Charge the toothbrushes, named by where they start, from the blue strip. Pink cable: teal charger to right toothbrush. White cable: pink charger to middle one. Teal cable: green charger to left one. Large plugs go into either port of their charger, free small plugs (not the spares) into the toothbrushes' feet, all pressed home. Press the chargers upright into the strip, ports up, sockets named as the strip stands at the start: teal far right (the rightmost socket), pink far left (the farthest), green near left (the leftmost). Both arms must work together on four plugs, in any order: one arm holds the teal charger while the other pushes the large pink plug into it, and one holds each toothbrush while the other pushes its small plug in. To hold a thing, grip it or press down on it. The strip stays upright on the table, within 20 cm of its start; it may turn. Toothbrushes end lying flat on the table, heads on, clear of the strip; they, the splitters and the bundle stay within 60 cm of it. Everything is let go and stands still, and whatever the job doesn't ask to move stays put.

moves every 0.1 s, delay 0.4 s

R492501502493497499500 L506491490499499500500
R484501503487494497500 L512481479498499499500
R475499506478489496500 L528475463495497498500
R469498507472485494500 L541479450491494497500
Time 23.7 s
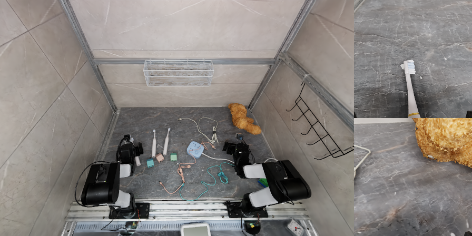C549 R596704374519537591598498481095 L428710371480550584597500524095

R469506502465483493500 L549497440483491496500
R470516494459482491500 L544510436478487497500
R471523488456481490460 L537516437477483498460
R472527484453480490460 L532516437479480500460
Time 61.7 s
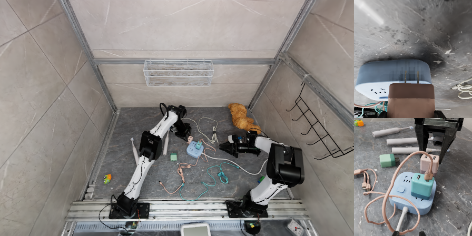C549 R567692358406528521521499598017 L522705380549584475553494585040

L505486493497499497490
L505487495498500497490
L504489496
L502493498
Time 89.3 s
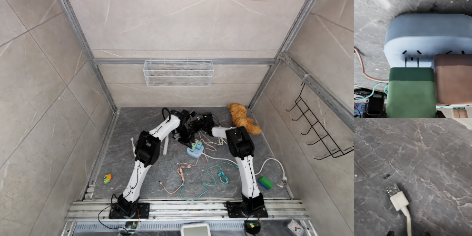C549 R527718423438553558567499574025 L527700365552580469551500586040

L500503500
hold
hold
hold
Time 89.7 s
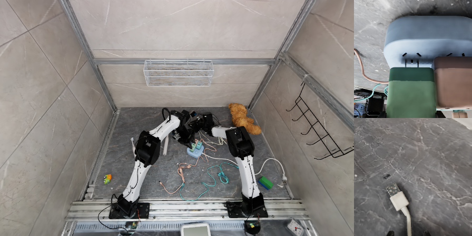C549 R527718423438553558567499574025 L527700365552580469551500586040

hold
L500499500500500501514
L500499500500500501507
L500499500500500501507
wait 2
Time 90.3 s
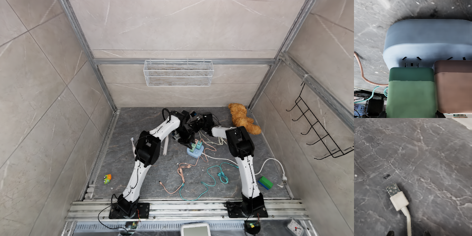C549 R527718423438553558567499574025 L527701365552580469551500586040

hold
hold
L502487499
L504475498
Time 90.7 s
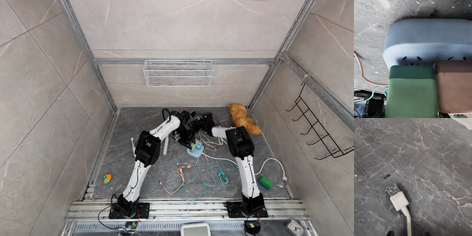C549 R527718423438553558567499574025 L527701365552580469551500586048

L504478497
L501489495
L497502494497500502500
L497504496
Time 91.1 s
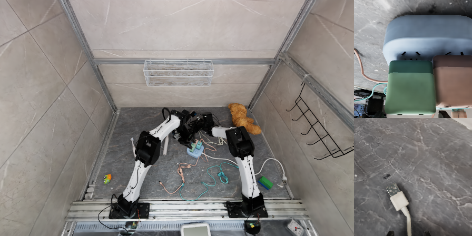C549 R527718423438553558567499574025 L527700365551580470551500586048

L498503498499499500462
L498503499499499500462
L498502499499500500480
L500497502
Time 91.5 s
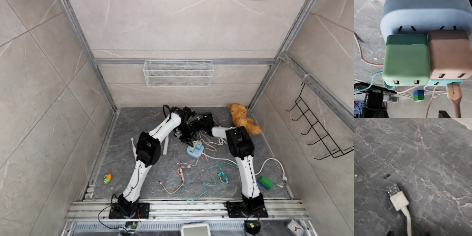C549 R527718423438553558567499574025 L529694365552580471551499586048

L500497502
L501497502
L501501501
L501504501
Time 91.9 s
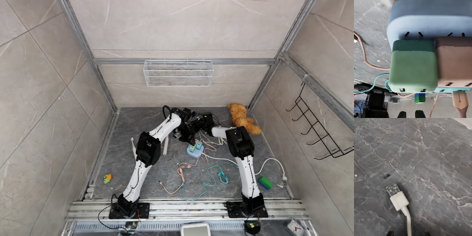C549 R527718423438553558567499574025 L528695364551580469551502586010

L501507501
L500509500
L501509500
L501508501
L501506501
L501502501
hold
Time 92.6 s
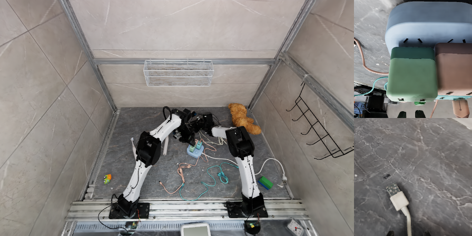C549 R527718423438553558567499574025 L528698364551580469551502586010

hold
hold
hold
L498505499
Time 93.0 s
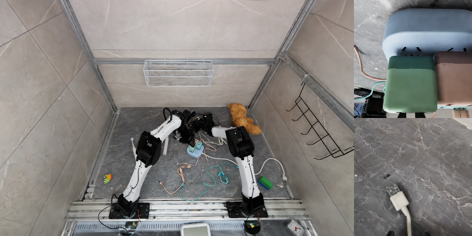C549 R527718423438553558567499574025 L528700364551580469551501586010

L497510498500500501500
L494515499500500504500
L492519500500500507500
L488527500499500510500
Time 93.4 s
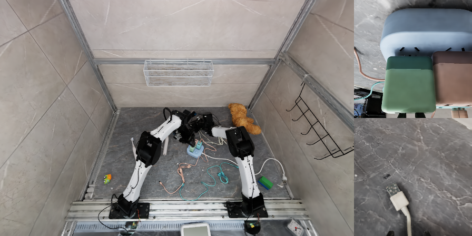C549 R527718423438553558567499574025 L529700364552580469551501586010

L484534499499500513500
L484533499499500513500
L482539499498500515500
L479543499498500517500
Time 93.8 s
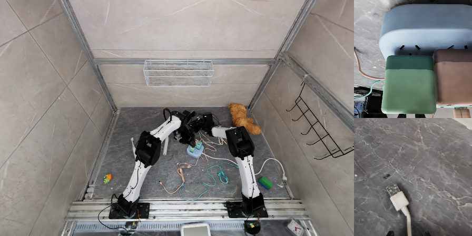C549 R527718423438553558567499574025 L529700364553579469551500586010

L477547499497500518500
L477547499497500518500
L476549498497500519500
L475552497497500520500
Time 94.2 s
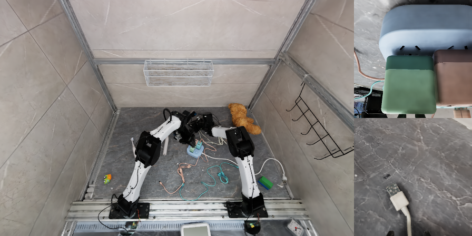C549 R527718423438553558567499574025 L529700364553579469551499586010

L473554497497500521500
L472556497496500522500
L470559497496500524500
L470559497496500524500
L472556496495500522500
L473555497496500521500
L473554496496500521500
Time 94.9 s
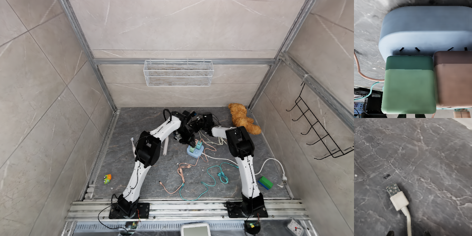C549 R527718423438553558567499574025 L529701364553579470551499586010

L473555496495500521500
L473555496495500521500
L473555496495500521500
L473555496495500521500
L473554496495500521500
R496500502500493500500 L480541497496500516500
R492500504500487499500 L487527497497500511500
R491501504500486499500 L488525497497500510500
R493512501498484498500 L494512498498500505500
R495526497494482497500 L500499499499500500500
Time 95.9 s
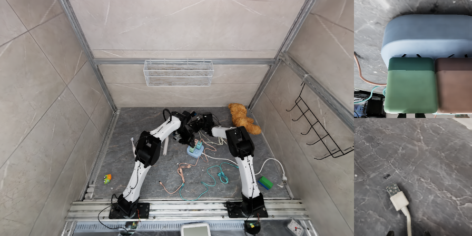C549 R527718423437553557567499574025 L528701364552580470550500586010

R497531495493484497500 L501497499500500499500
R495529495493482497500 L495487503
R493526493494479497500 L490477506
R491523496495476497500 L486468507
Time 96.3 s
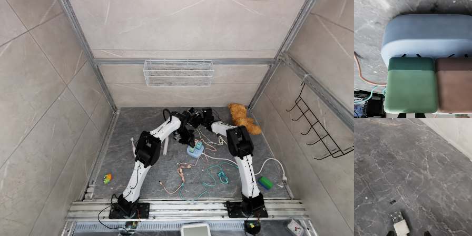C549 R523710426429548551556495582025 L528701364552580470550500586010

R491525494494475496500 L482464509
R496532488492481496500 L476470513501499499500
R501540481489488497500 L473475517503498497500
R505545478487493497500 L475484517503498496500
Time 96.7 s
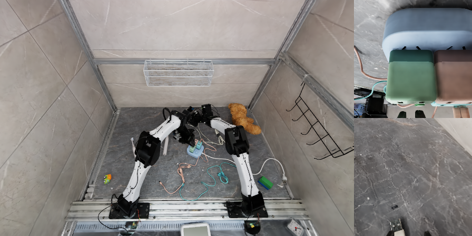C549 R520710429422549539541494591025 L528697365553580471551498586010

R504538484490496498500 L476479520506498494500
R504535489491498498500 L479472521509498492500
R504531492493499499500 L482466521511499491500
R504529492493499499500 L488469515510500492500
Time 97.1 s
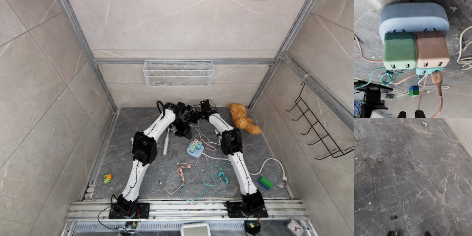C549 R517710431417550526525492596025 L521687371555580476548492587010

R504529493493499499500 L491468513510500492500
R504529493494499499500 L493471510509500493500
R504527494494500499500 L493472511509500493500
R503520495495500499500 L492473512509500493500
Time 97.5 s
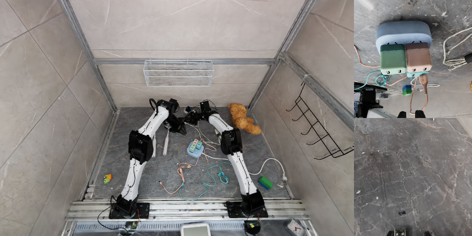C549 R517712429417551523524494597025 L514684378560578482545486588010

R501508498 L493474512508500494500
L495475510508500494500
R499497501 L496478508507500495500
R500498501 L495484506505500496500
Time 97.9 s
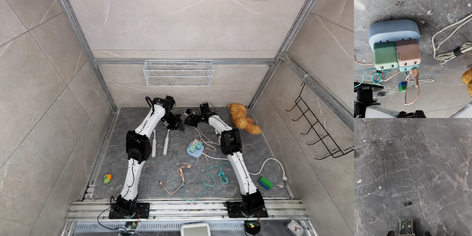C549 R518719427418553520523499597025 L511680381563576486543480588010

R499498501 L495484506505500496500
R499499501 L496484505505500496500
R500500501 L498485504505500496500
L499485503504500497500
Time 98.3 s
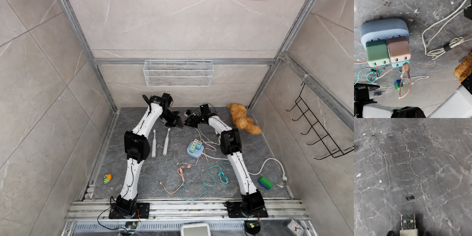C549 R518720427418554520523500597025 L510677383566575490542475587010

L500486502504500497500
L500486502504500497500
L500486502504500497500
L500487502504500498500
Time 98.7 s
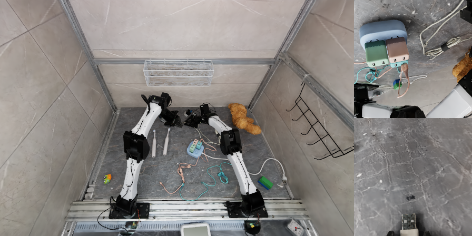C549 R518720427418554519523500597025 L508676385567574491541473587010

L499489502504500498500
L500493502
L500497501
hold
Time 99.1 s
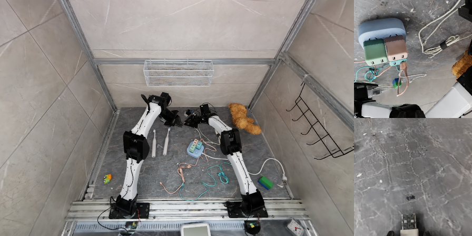C549 R518720427418554519523500597025 L509675385567573492541472587010

L500504500
L500504500
L500504500
L500504499
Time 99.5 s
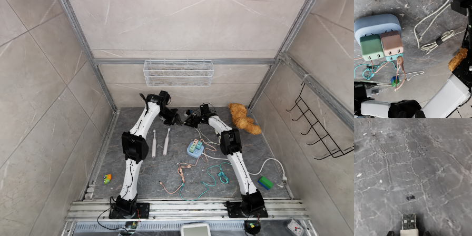C549 R518720427418554519523500597025 L508672385569572494540469586010

L500504499
L500504499
L500502500
hold
hold
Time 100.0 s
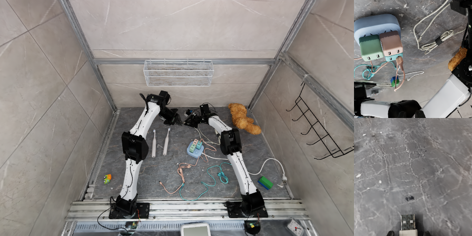C549 R518720427418553520523500597025 L508672385569572494540469586010

R500501500500500500475
R500501500500500500475
R500501500500500500487
R500500500500500500487
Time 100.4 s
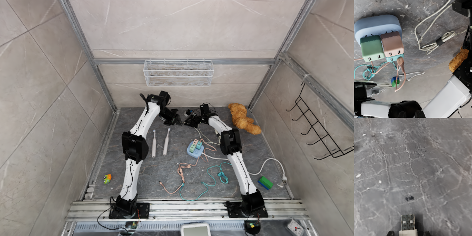C549 R518720427418553520523500597025 L508672385569572494540469586010

R500500500500500500487
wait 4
R502486497
R505471495
R514450485502497494490
R523429476505494488490
R532412467509491481490
R536403462514488477490 L500502500
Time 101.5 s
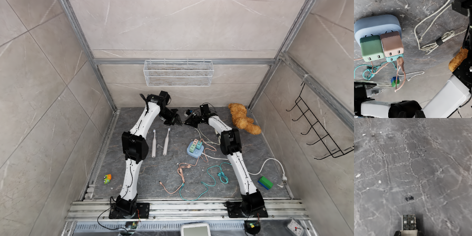C549 R518720427418553520523499597014 L508672385569572494540469586010

R538408455516485472490
R540421446515483468490
R539438440513482464490
R538450437511482461490
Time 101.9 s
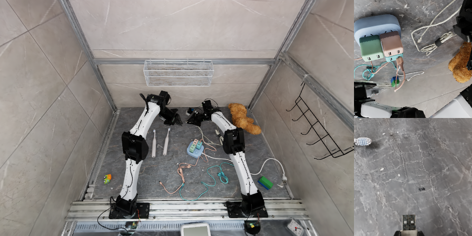C549 R524708422423562516517495598014 L508672385569572494540469586010

R533457438512482460490
R527460439513481460490 L500502500
R522465441514480460490
R521469447516481461490
